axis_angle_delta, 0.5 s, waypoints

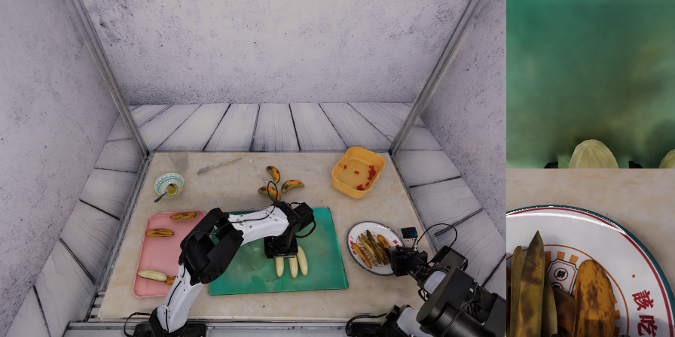R 248 -395 45, 79 13 -60, 16 -99 -1, 30. L 239 -15 27, -1 1 -100, 4 -100 -1, 37. Camera -133 63 888, 66 1 -75, 0 -100 -1

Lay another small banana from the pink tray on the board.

right position: 0.3 1.2 3.6; rotation: 0.88 0.28 -0.39 2.7; gripper: 3.0
left position: -0.1 0.8 4.0; rotation: -0.10 0.03 0.99 1.9; gripper: 3.9
